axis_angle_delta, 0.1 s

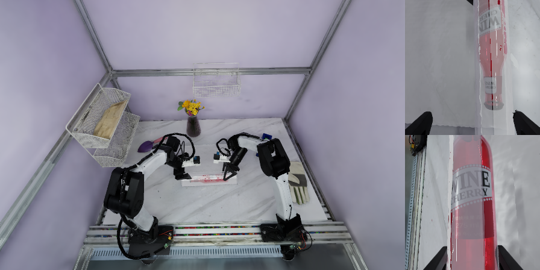R 271 -59 33, -56 53 -64, 76 3 -65, 51. L 286 134 88, 7 -52 -85, -100 -1 -7, 86. Camera -146 61 888, 65 0 -76, -2 -100 -1

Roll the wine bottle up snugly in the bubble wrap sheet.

right position: -0.2 -0.1 0.3; rotation: -0.62 0.68 -0.39 1.3; gripper: 4.0
left position: 0.1 -0.1 0.1; rotation: -0.58 -0.73 -0.35 0.4; gripper: 8.6
